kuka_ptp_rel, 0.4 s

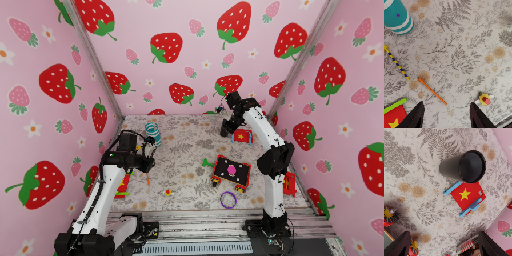R joints 20 123 133 -80 13 -30, 462 -186 212, 38 -9 -92, 65 -68 34, 80. L joints -3 62 60 -59 13 24, 253 256 190, 45 -26 -86, -49 -87 0, 53. Camera -132 66 863, 67 -2 -74, -2 -100 1

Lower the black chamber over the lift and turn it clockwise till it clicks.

R: PTP_REL {A1 -3.06, A2 3.88, A3 0.74, A4 6.56, A5 -4.78, A6 12.02}
R: GRIP(81.9)
L: GRIP(52.8)
